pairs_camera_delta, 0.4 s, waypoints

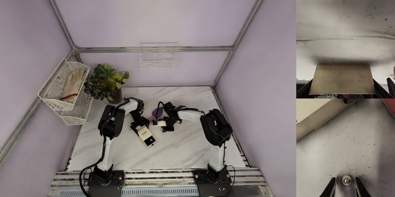R 111 224 939, -35 62 70, -5 -76 65, 29. L -39 233 918, 30 87 40, 81 -45 38, 78. Camera 888, 0 -63 -77

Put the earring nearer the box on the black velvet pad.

R: position x=-4 y=+1 z=+3 rotation rx=+0.3 ry=-0.6 rz=-0.1 grip=+1 | L: position x=+0 y=+1 z=-1 rotation rx=+0.1 ry=+0.2 rz=+0.1 grip=-5
